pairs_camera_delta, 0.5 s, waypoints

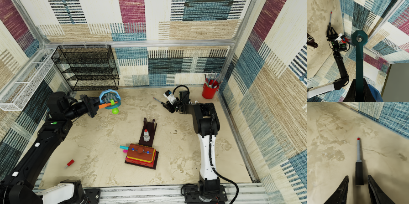R 91 17 1091, -63 -6 78, 65 -58 48, 36. L -231 -14 718, 76 -40 52, -22 -90 -38, 10. Camera 881, -2 -63 -77

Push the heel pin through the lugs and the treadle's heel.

R: position x=-14 y=-3 z=+18 rotation rx=+1.0 ry=-0.1 rz=-0.2 grip=+1 | L: grip=-10
